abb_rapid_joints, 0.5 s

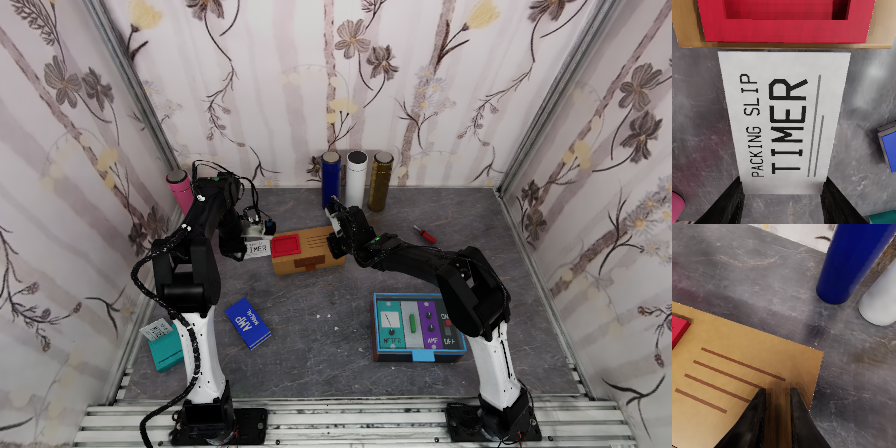R joints 38 124 89 -5 6 5, 469 47 88, 65 39 -65, 51 -86 0, 19. L joints 3 125 110 -76 3 81, 423 319 91, 0 -2 -100, -98 -19 0, 55. Camera -116 62 882, 62 -2 -78, -1 -100 1
T_ROB_R: MoveAbsJ [38.1,124.0,88.5,-4.7,5.7,5.0], vmax, fine, tool0;
T_ROB_R: g_MoveTo 19.4;
T_ROB_L: MoveAbsJ [2.9,124.7,110.0,-75.6,2.7,80.6], vmax, fine, tool0;
T_ROB_L: g_MoveTo 55.1;

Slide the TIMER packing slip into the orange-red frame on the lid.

T_ROB_R: MoveAbsJ [38.1,124.6,88.3,-4.3,5.6,4.9], vmax, fine, tool0;
T_ROB_R: g_MoveTo 19.5;
T_ROB_L: MoveAbsJ [2.7,124.7,108.5,-74.0,3.2,80.3], vmax, fine, tool0;
T_ROB_L: g_MoveTo 52.5;
